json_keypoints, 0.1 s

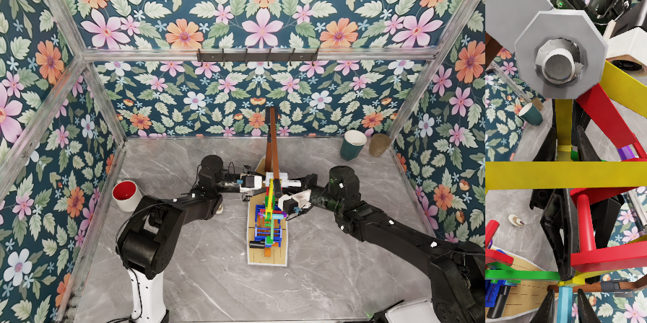R 359 -56 206, 53 79 -30, 51 -1 86, 23. L 351 -23 226, -7 -100 1, -85 5 -52, 22. Camera -107 72 900, 63 -1 -78, -1 -100 0
{"right": {"points": [295.9, -151.3, 242.4, 348.2, -55.9, 187.5, 370.1, -56.3, 224.2]}, "left": {"points": [358.4, 96.4, 224.6, 332.6, -22.2, 214.8, 368.6, -24.4, 237.0]}}

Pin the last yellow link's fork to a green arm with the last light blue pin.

{"right": {"points": [295.8, -155.5, 242.4, 348.0, -60.1, 187.3, 370.1, -60.5, 224.4]}, "left": {"points": [359.3, 100.7, 225.4, 334.0, -18.2, 215.9, 370.9, -20.0, 238.0]}}
